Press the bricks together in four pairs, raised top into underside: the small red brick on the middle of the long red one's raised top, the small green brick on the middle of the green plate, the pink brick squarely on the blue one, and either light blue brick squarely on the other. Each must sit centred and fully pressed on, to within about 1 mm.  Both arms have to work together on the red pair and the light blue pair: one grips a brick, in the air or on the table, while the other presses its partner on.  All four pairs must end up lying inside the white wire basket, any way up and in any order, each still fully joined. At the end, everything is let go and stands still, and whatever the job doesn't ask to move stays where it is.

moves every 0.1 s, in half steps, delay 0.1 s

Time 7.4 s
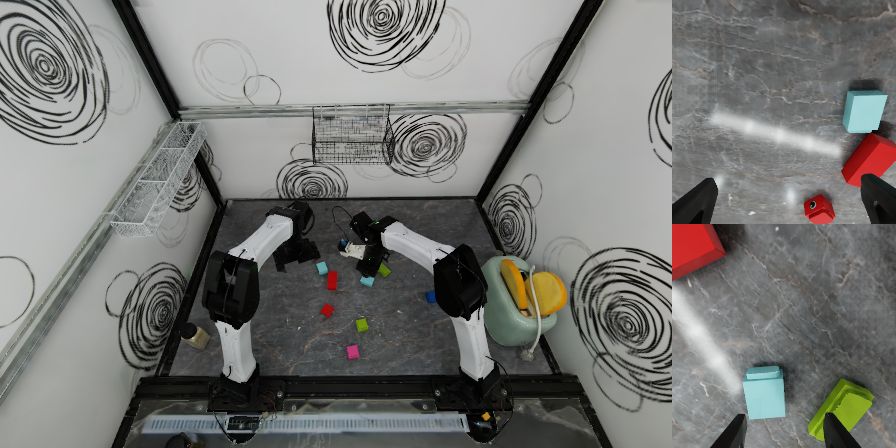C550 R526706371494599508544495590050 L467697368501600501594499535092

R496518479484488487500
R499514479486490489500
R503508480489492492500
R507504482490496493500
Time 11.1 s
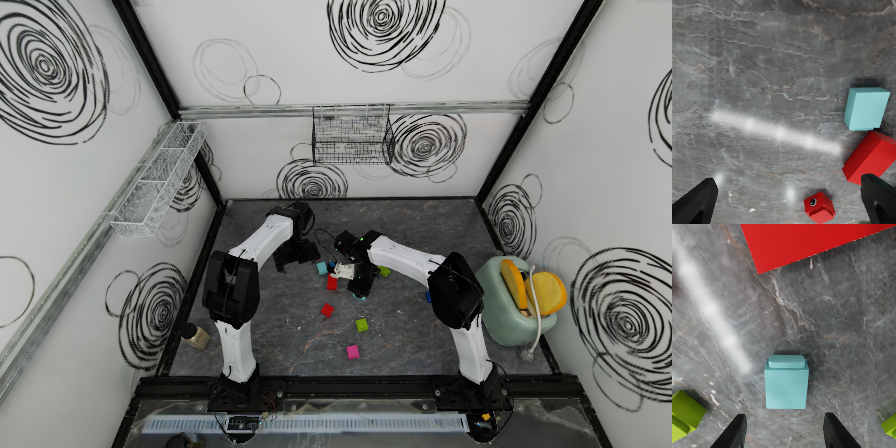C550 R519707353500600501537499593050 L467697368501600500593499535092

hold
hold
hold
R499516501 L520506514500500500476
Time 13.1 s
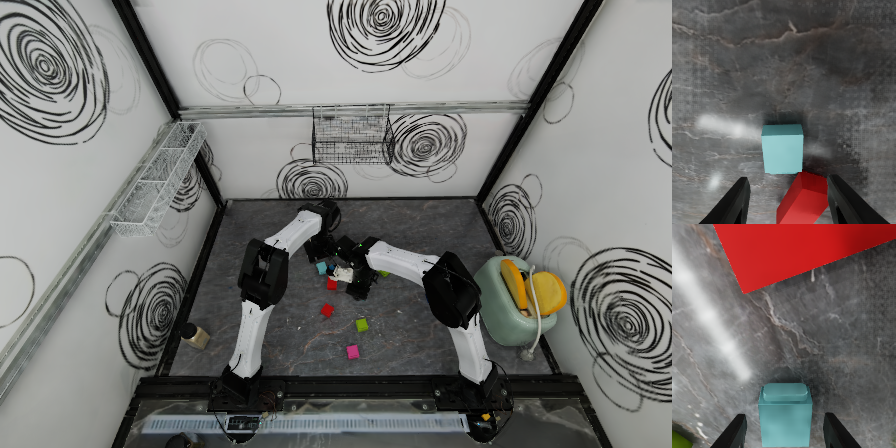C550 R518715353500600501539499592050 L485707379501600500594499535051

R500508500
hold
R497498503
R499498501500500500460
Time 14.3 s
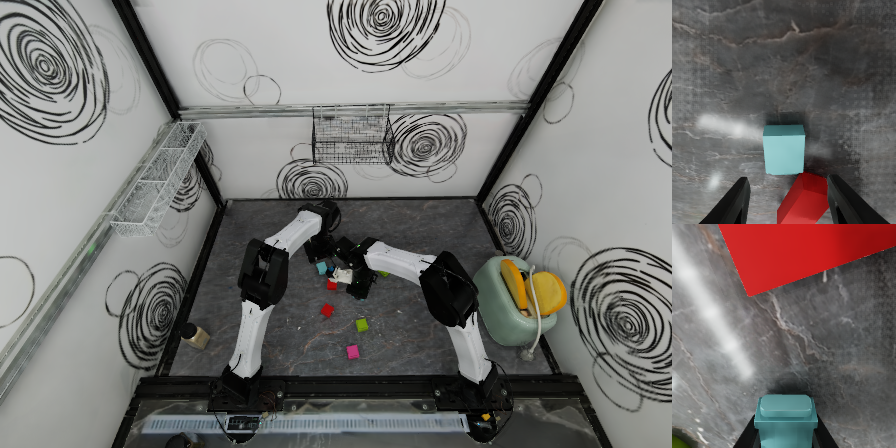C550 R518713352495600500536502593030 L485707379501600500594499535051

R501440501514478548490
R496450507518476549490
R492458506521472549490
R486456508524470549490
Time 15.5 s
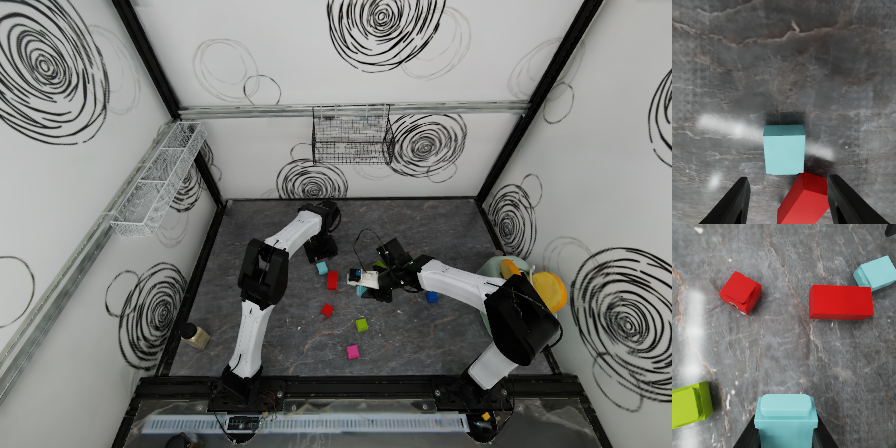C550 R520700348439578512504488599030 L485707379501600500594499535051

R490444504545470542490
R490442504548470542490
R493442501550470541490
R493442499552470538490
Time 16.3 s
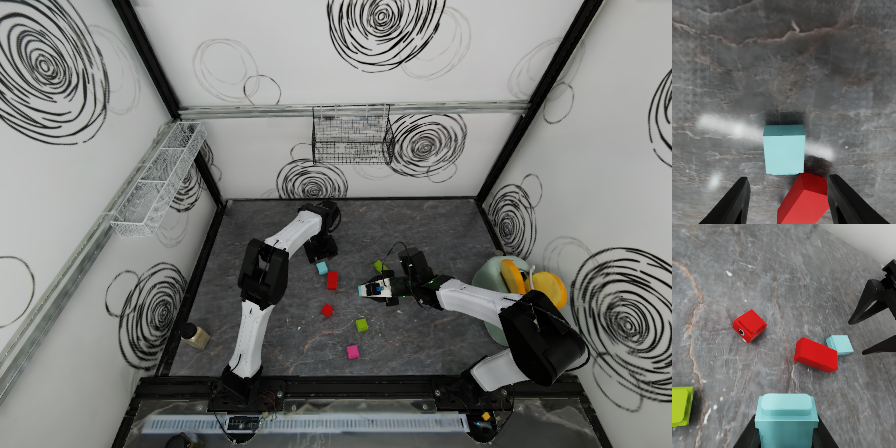C550 R520694345415550516489453588030 L485707379501600500594499535051

R500442494557474534490
R501442493558474533490
R503440492559474531490
R504442490561476530490
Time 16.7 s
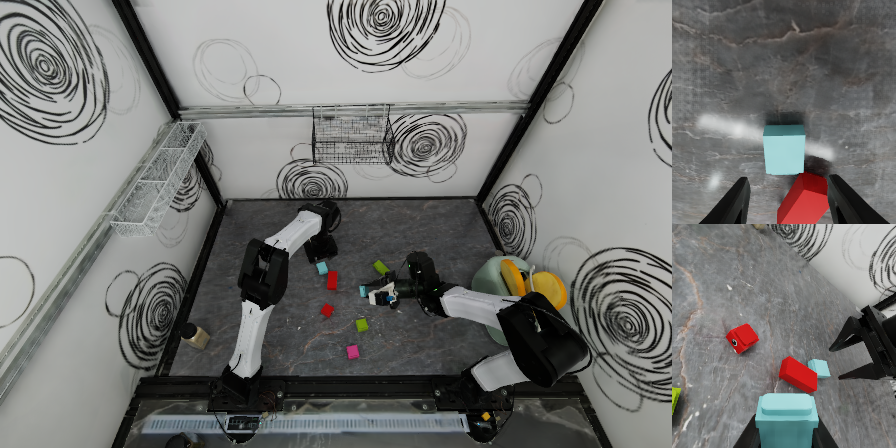C550 R520690344408536515487435575030 L485707379501600500594499535051

R506446489562476528490
R506450486562478525490
R507454487561478524490
R508458486559480523490
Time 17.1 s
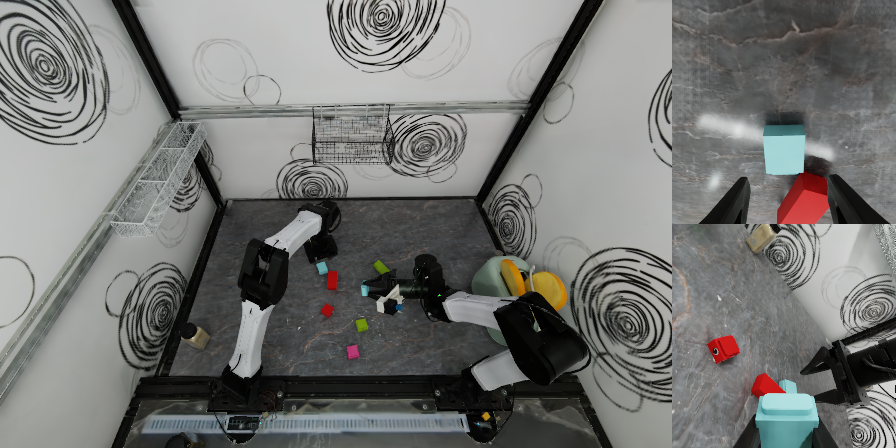C550 R520684343403521512489418556030 L485707379501600500594499535051

R511462486561480521490
R510468487547486516490
R510470487545488514490
R510470487545488514490
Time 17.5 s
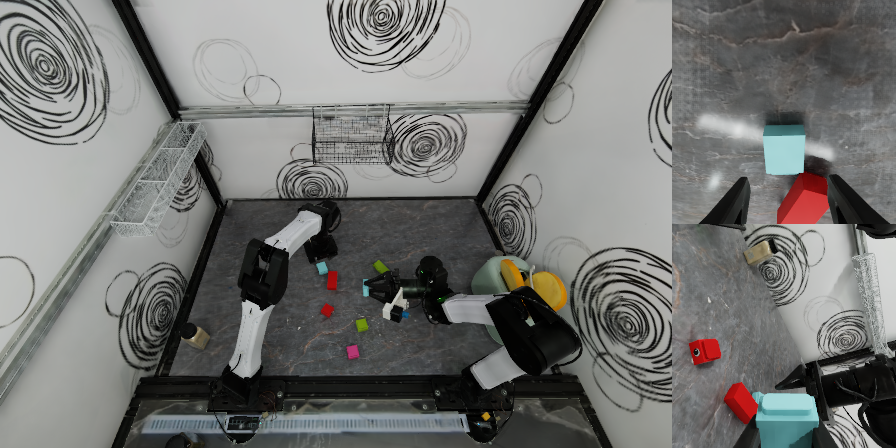C550 R520681341401512507492407536030 L485707379501600500594499535051

R511478489541490513490
R511478489542490511490
R513476487545488511490
R513478487540490511490
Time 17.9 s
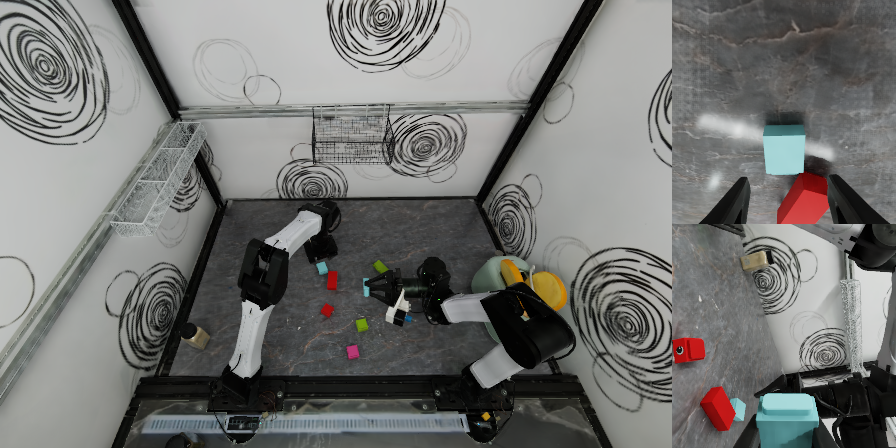C550 R520678340400505503495402520031 L485707379501600500594499535051

R511484492528494508490
R510488493520498506490
R511492494514500503490
R511496497511502503490
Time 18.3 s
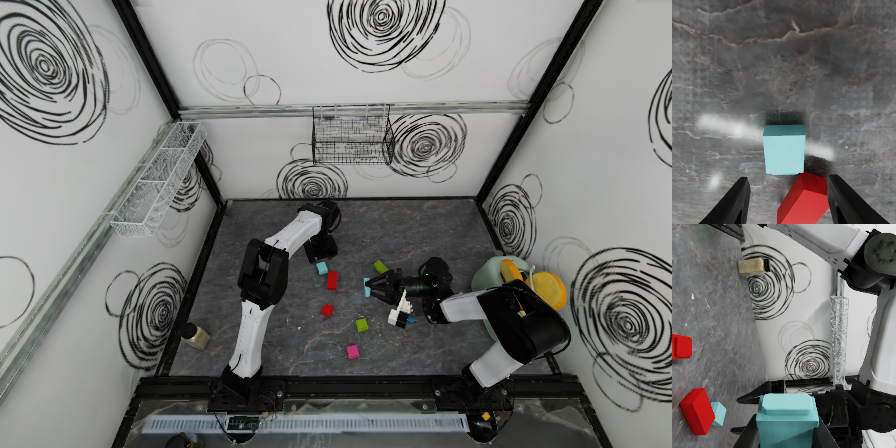C550 R520677339400503499497401511031 L485707379501600500594499535051

R511496497508504503490
R511496500507504501490
R508498500506502500490
R504494501
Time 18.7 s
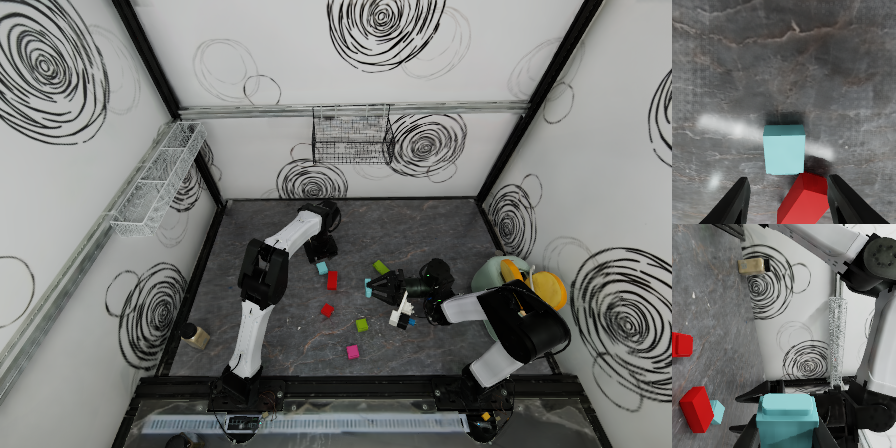C550 R521677339400502500498400509031 L485707379501600500594499535051

R501494499
R501494499
hold
hold
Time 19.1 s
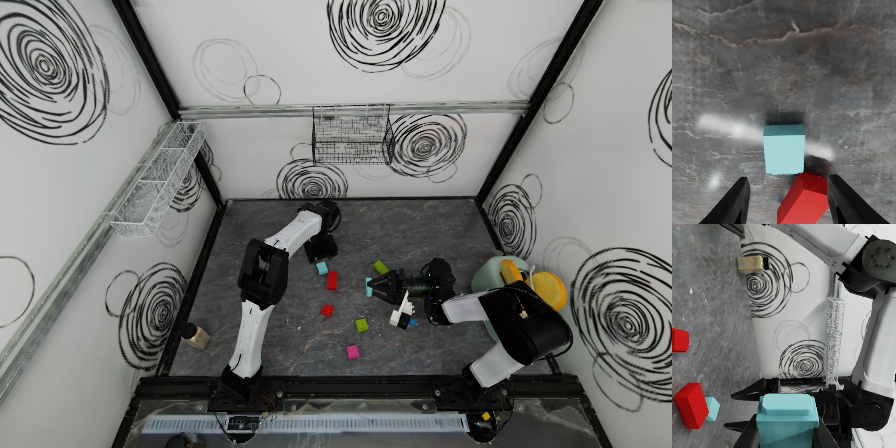C550 R521676339400502500498400506031 L485707379501600500594499535051

hold
hold
R500498497506498503490
R501494496516496504490
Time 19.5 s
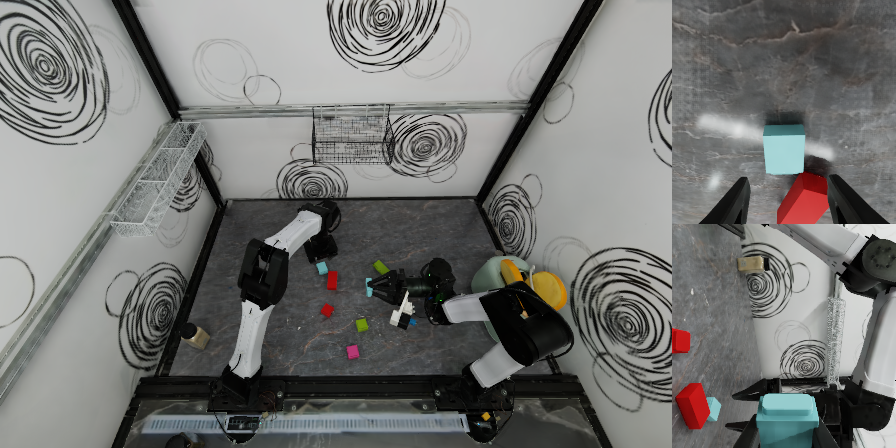C550 R521676339400502500498400507031 L485707379501600500594499535051

R501494496516496504490
R501498499511498503490
hold
R500506500
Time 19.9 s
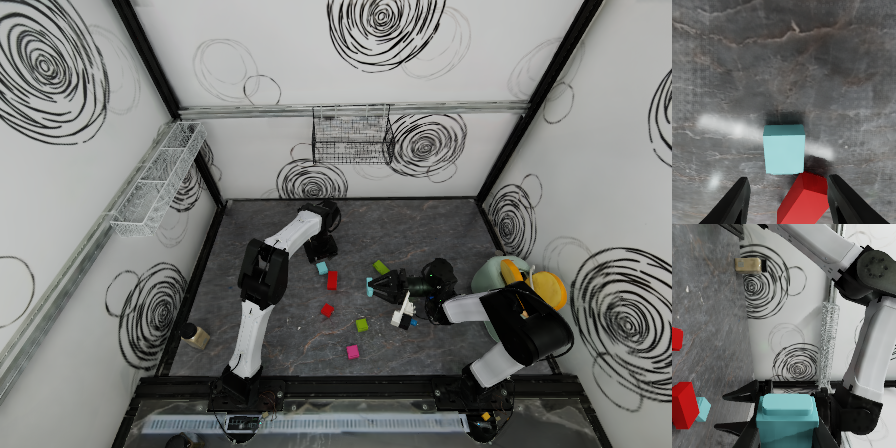C550 R522675339400500499500400501031 L485707379501600500594499535051

R500506500
R499508501
R499506501
R499504501
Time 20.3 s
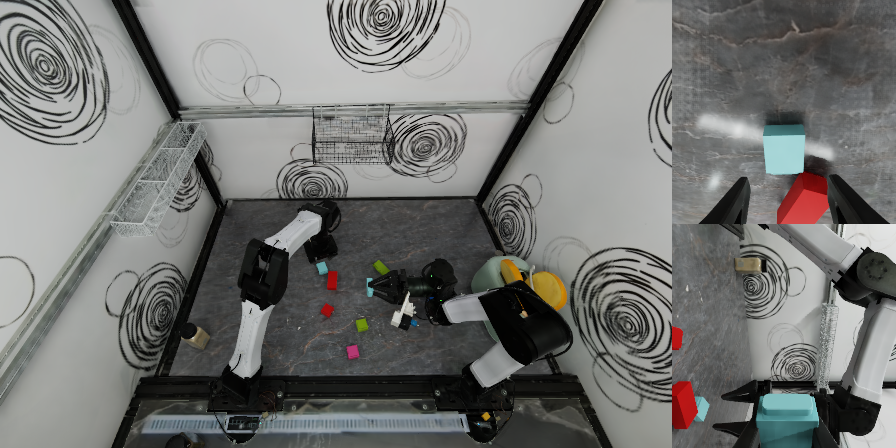C550 R522675339400500499500400500031 L485707379501600500594499535051

hold
hold
hold
hold
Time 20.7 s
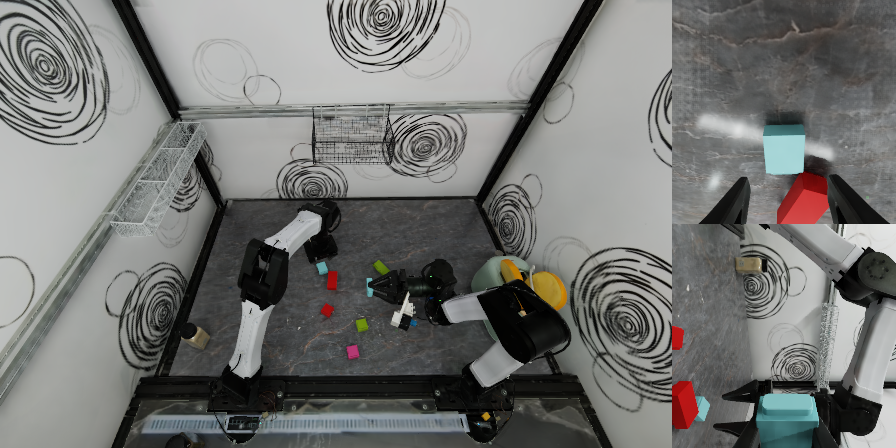C550 R522675339400500499500400500031 L485707379501600500594499535051

L500514497
L500526494500502500500
L499526496
L501526501
L504522507
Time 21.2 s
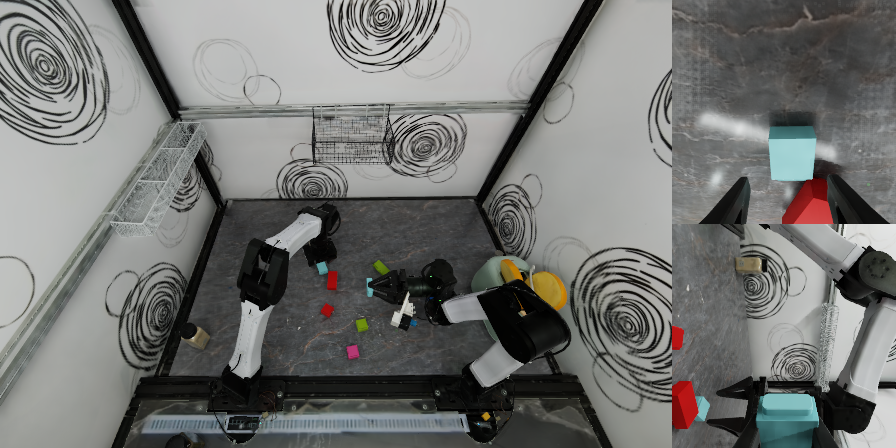C550 R522675339400500499500400500031 L484711377500600499594500535051

L504522507
L504522507
L503520506
L501522504
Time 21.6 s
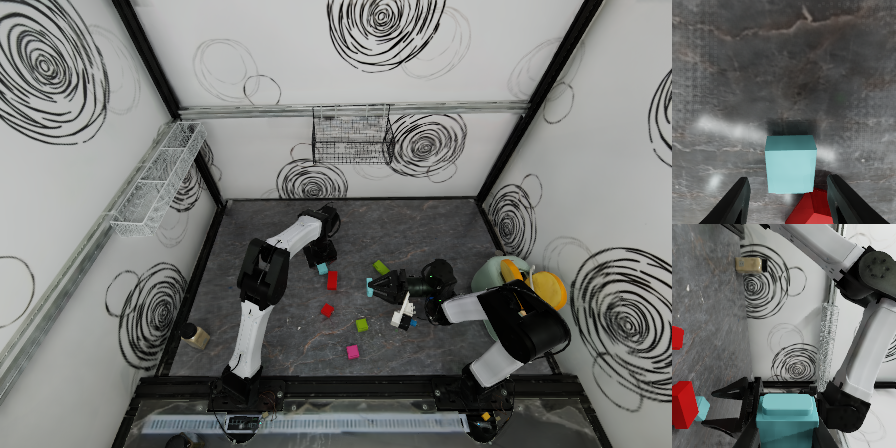C550 R522675339400500499500400500031 L484713378501600500594499535051

L500526503
L501526504
L501522504
L503518503
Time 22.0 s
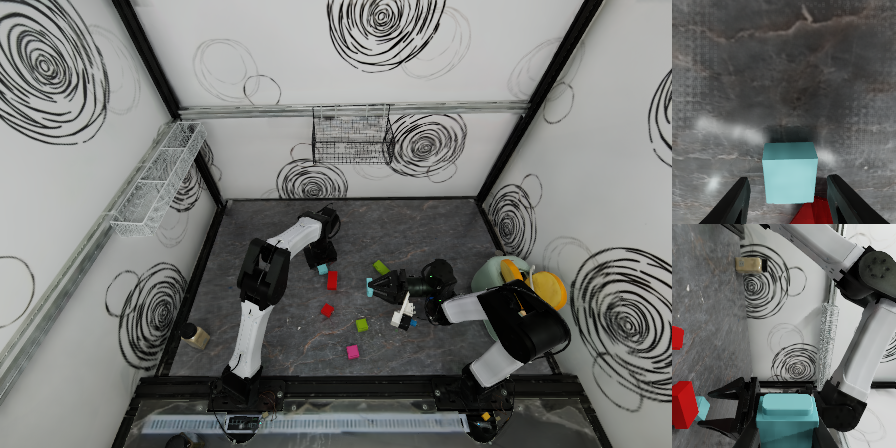C550 R522675339400500499500400500031 L485714378501600501594499535051

L500518500
L500518500
L499518499
L499518499
L499518499
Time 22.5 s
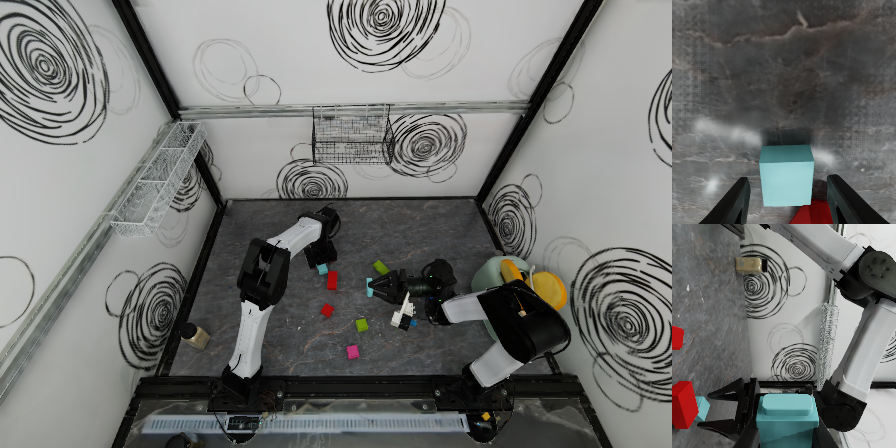C550 R522675339400500499500400500031 L485714379501600502594498535051

L500516497
L500516497
L499516496
L497512497
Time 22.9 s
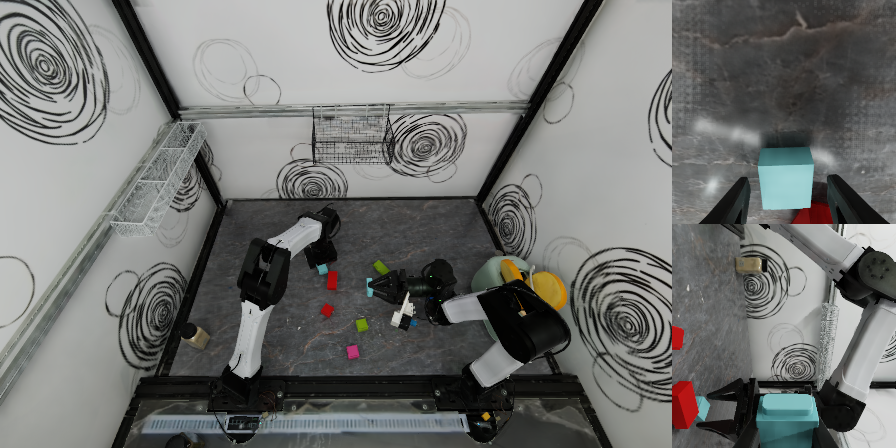C550 R522675339400500499500400500031 L485715379501600501594499535051

L499506499
hold
hold
hold
L500500500500500500460
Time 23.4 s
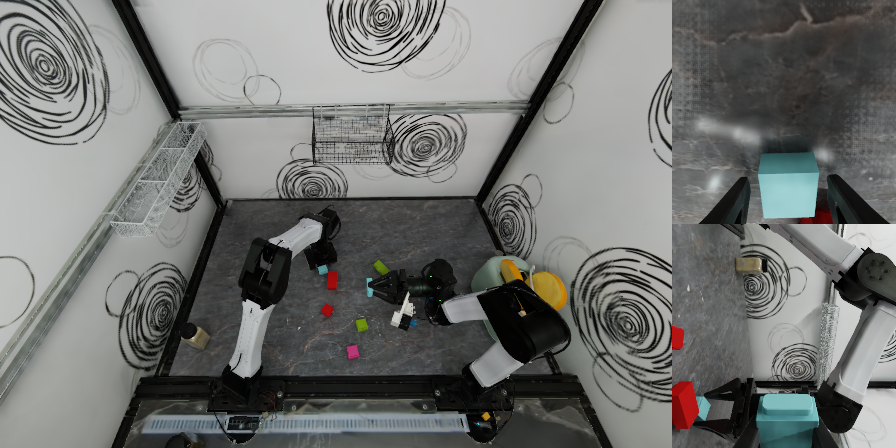C550 R522675339400500499500400500031 L485716378501600500594499534051

L500500500500500500460
L500500500500500500469
L500500500500500500471
L500500500500500500471
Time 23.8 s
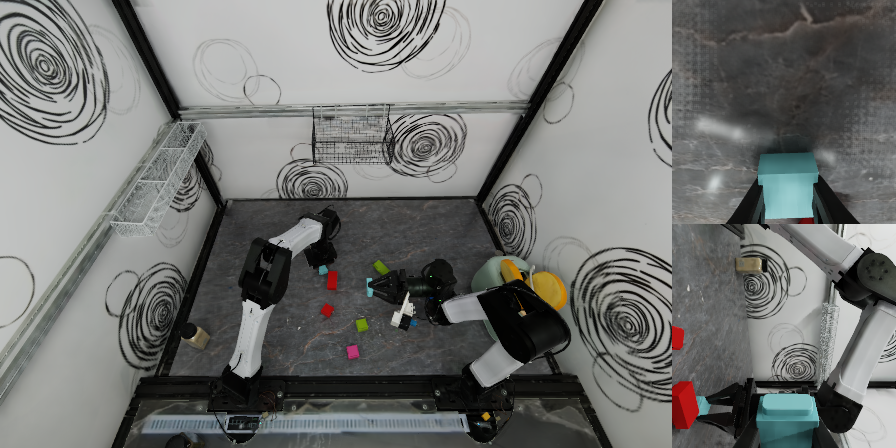C550 R522675339400500499500400500031 L485716378501600500594499534030

L500500500500500500471
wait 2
L501478499500504497490
L501456499501506496490
L504444496507518487490
L510434496513528479490
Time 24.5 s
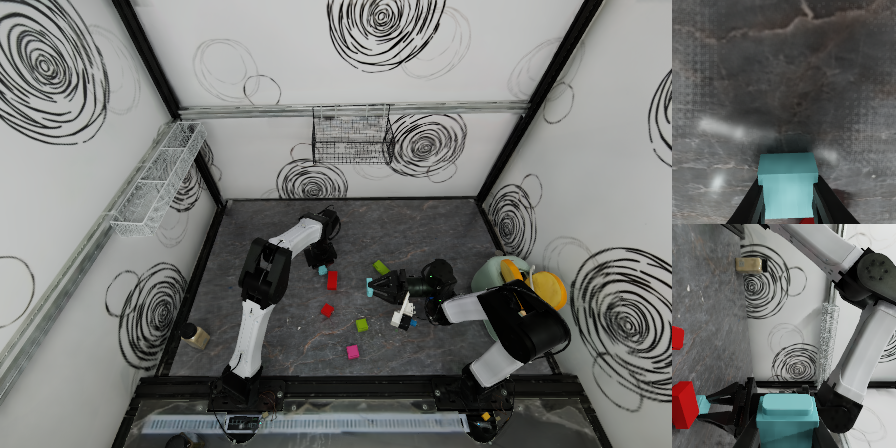C550 R522675339400500499500400500031 L484716377500600499595500531030

L513428496520536469490
L514426503527538465490
L517432508531540463490
L520438511531542463490
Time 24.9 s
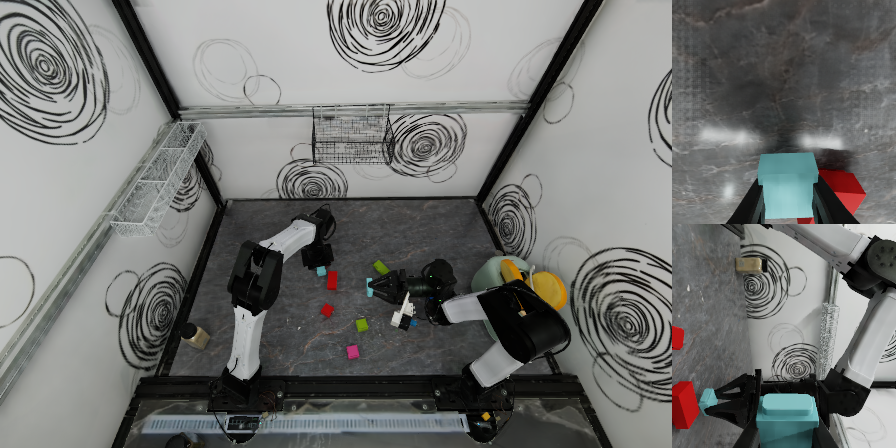C550 R522675339400500499500400500031 L484711374512599503598488514030

L525440514534542463490
L524438516535544465490
L525436514540544466490
L525434514542544466490
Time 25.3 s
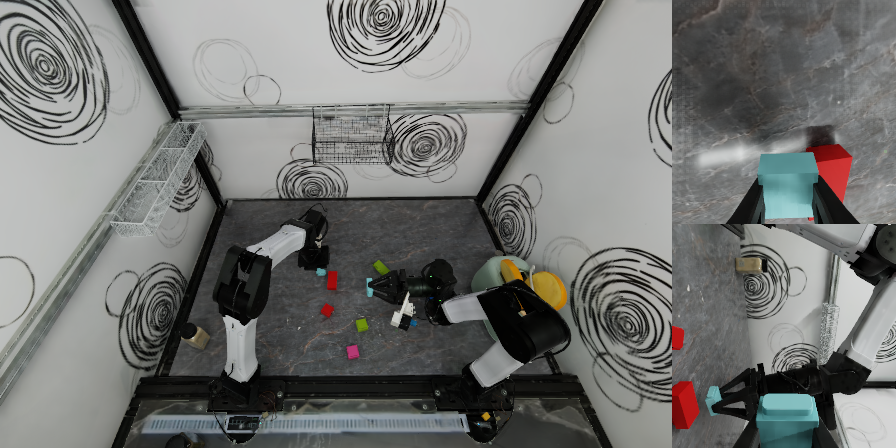C550 R522675339400500499500400500031 L485708373526596509597475493030

L525434514544544467490
L527432516544542467490
L527432516545542469490
L527434513548542469490
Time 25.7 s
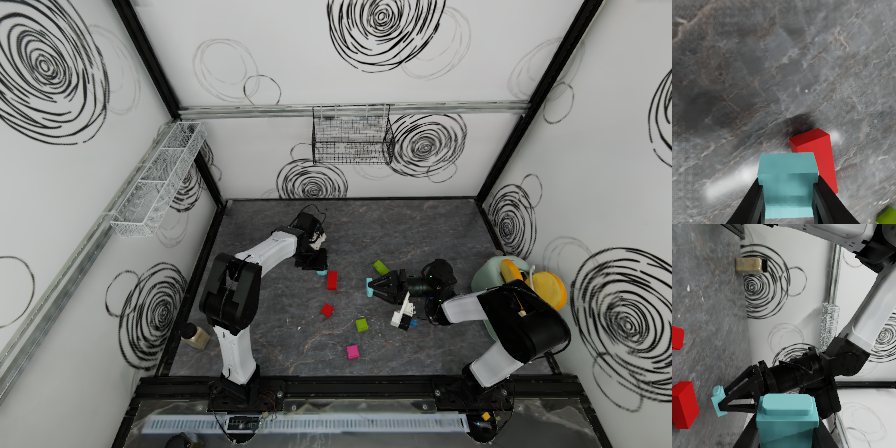C550 R522675339400500499500400500031 L486705372538591516590467471030

L527434513549544470490
L527432513549544470490
L528430514552542470490
L528430511554542472490
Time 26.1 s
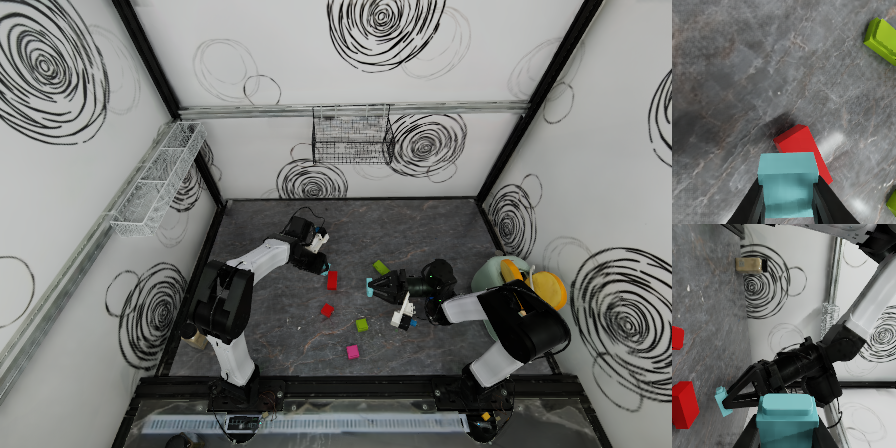C550 R522675339400500499500400500031 L487703371550584521579465450030

L528428508555542473490
L530426510557542472490
L528426508558542473490
L527428507558540473490
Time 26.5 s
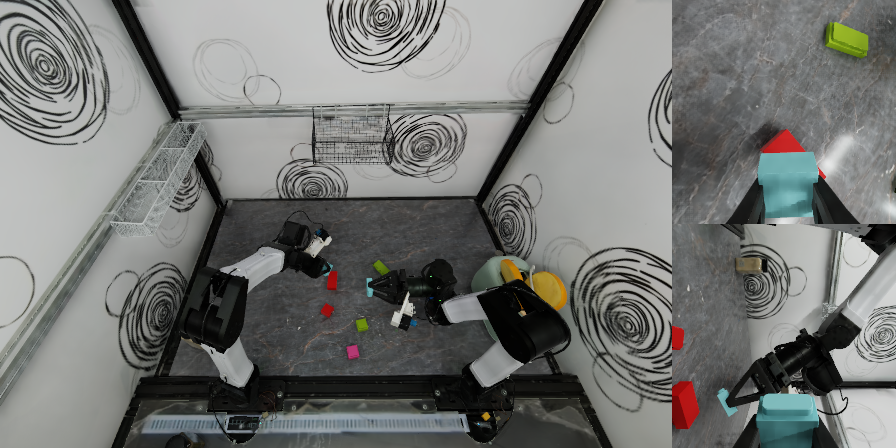C550 R522675339400500499500400500031 L489700369561575525565470431030

L527428504559540475490
L527426504561540476490
L527424504564540476490
L527424504564538476490
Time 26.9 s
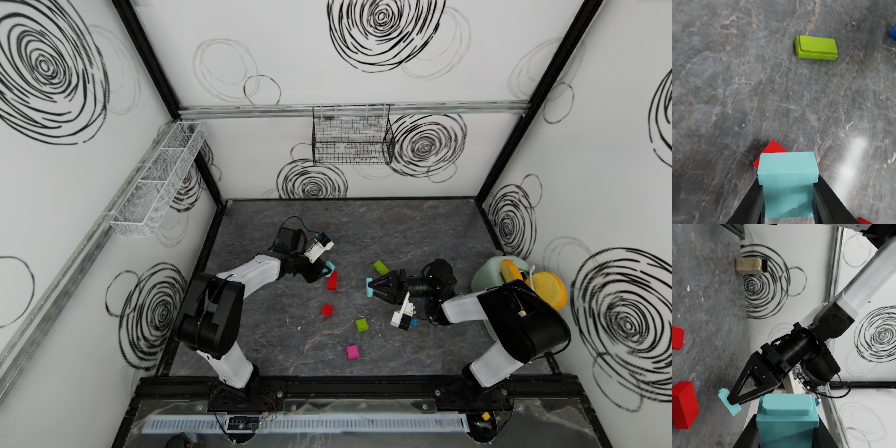C550 R522675339400500499500400500031 L491698368570566527551481416030

L524426501564538476490
L525426500565538477490
L524424499566536479490
L523424497566536479490
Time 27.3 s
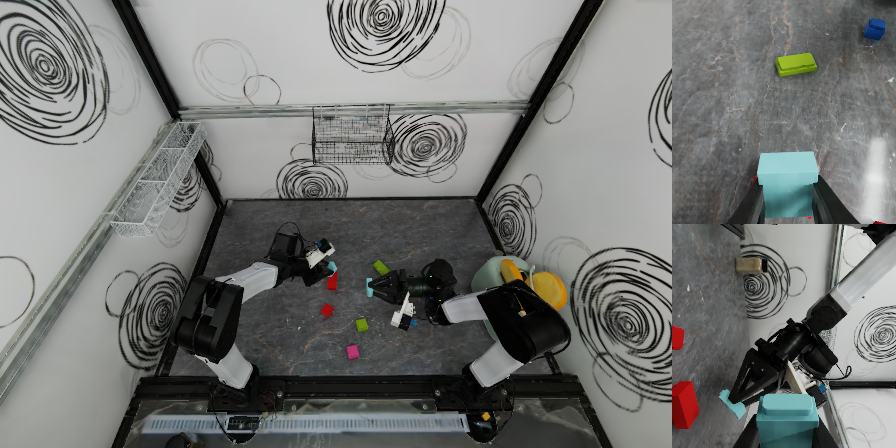C550 R522675339400500499500400500031 L494696366578556528536497407030

L523422497566536479490
L521422496568536480490
L521424493568534480490
L521426490568534480490
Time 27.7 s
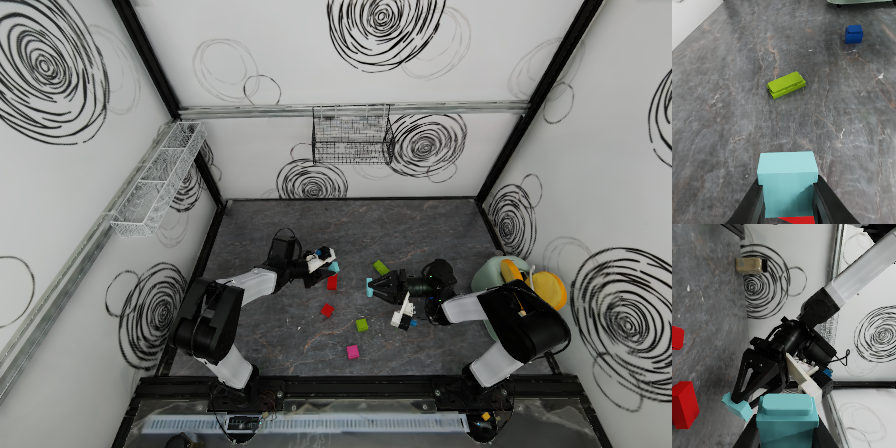C550 R522675339400500499500400500031 L496694365584545528523517404030

L520428489569534482490
L518426490569532482490
L517430489569532482490
L517434486568532483490
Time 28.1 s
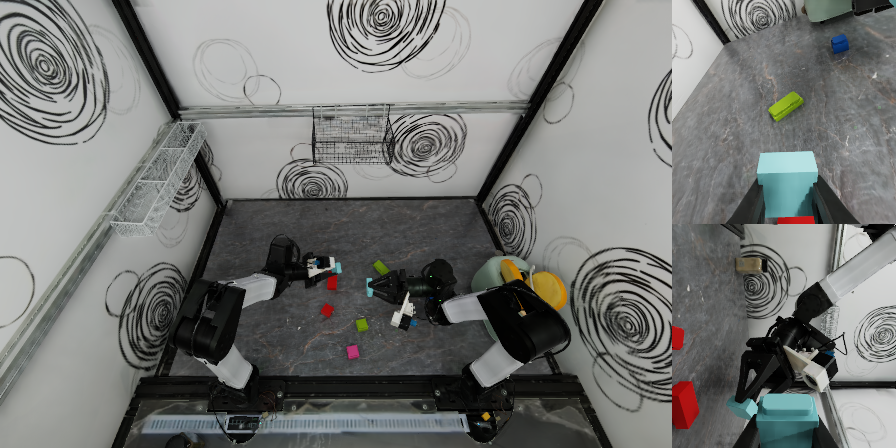C550 R522675339400500499500400500031 L498690363590534527512540409030

L516440484566532484490
L514446483565530486490
L514452480565530486490
L514454480565528486490
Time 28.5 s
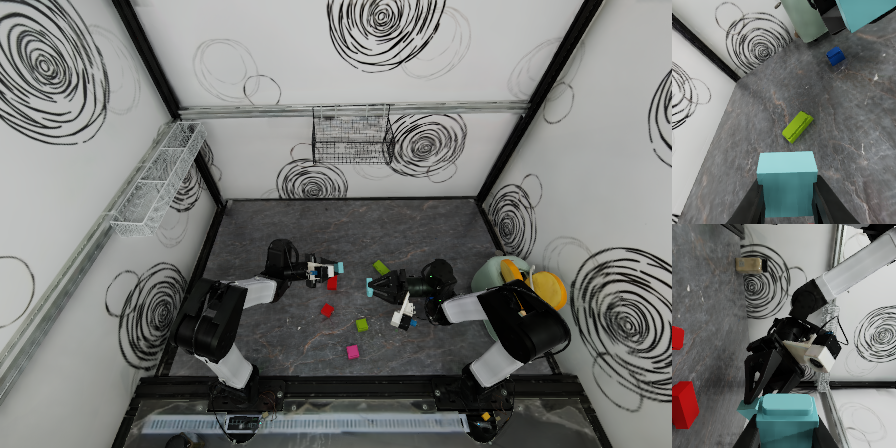C550 R522675339400500499500400500031 L500686362594524523504562422030

R496500499 L514454480565528486490
R492500497 L514452477565528489490
R484500493 L514452475565528489490
R477502492 L516454473565528489490
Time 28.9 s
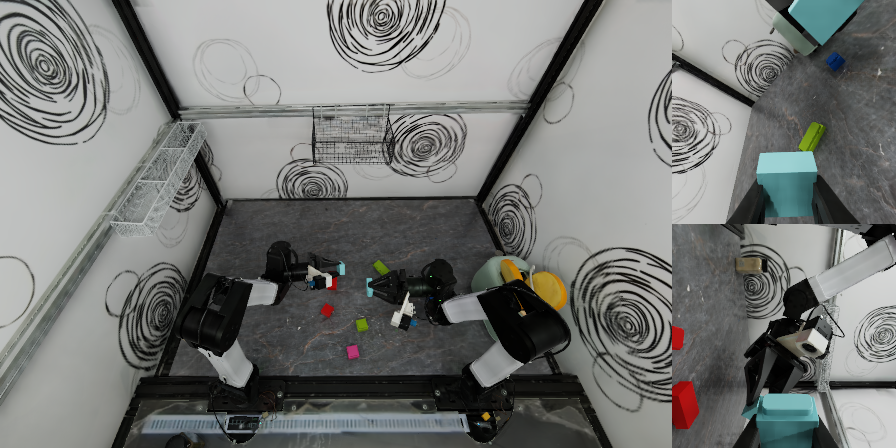C550 R521675338400500499500400500031 L502682361597515519499580440030

R472502492 L513460473565526489490
R472502497 L514462472564526490490
R470500504 L514460469565526489490
R470498510 L517460469565526489490
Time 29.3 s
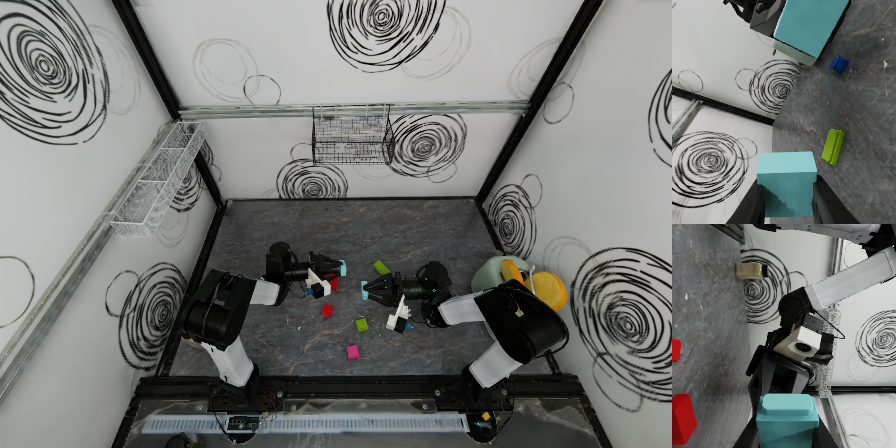C550 R517676336400501497499400501031 L503680359599508513497593463030

R470496513 L520462469564526490490
R470498513 L523464466564524490490
R479498510 L517466472549520490490
R484498510 L518468479537514492490
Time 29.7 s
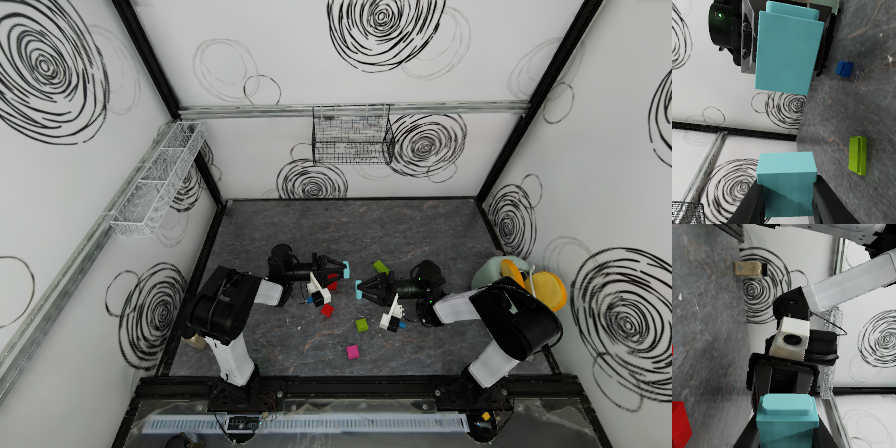C550 R513676337400501498499400501031 L506678355600503505497599487030

R490496507 L517472483525510494490
R490496507 L521474484520508494490
R490496504 L520476489516506496490
R490496504 L520476492514504494490
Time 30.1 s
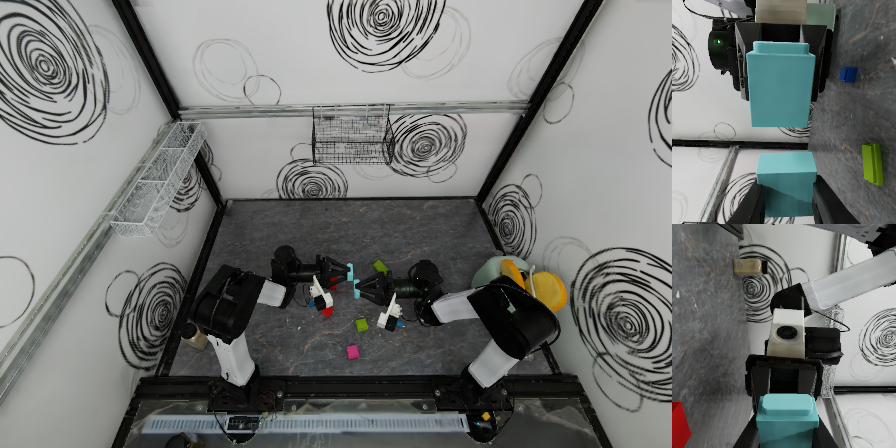C550 R513676338400501499499400501031 L509677353600502501498600494030

R490496504 L518476493514504494490
R490496504 L516476496513502496490
R492498503 L510478499513502496490
R492496503 L506478503510502496490
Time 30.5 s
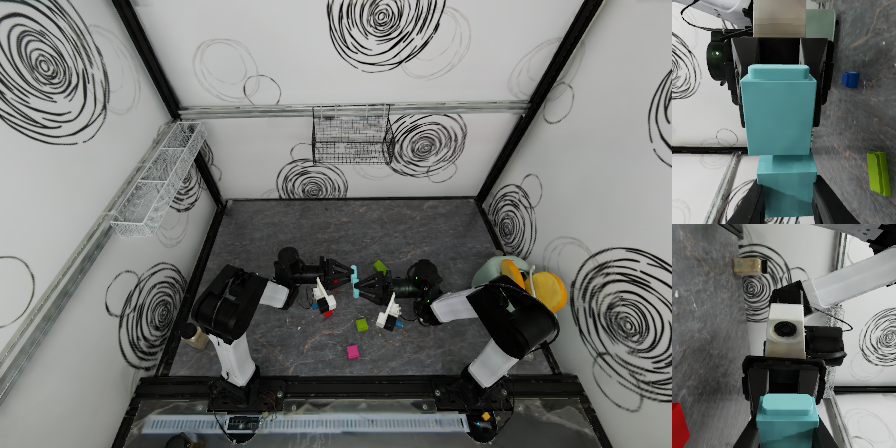C550 R512676338400501499499400501031 L511677351600502500498600496030

R493496501 L503478503510502496490
R494496503 L503476503510502496490
R494498503 L503476503510502496490
R497498503 L503478503507502496490
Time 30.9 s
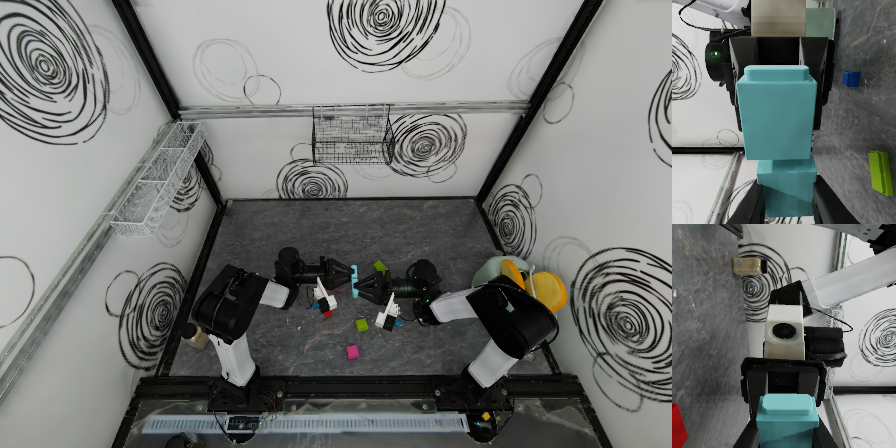C550 R511676338400501499499400501031 L512676352600501500499600497030

L501484499506502497490
L501488499
L500492497
L500492497
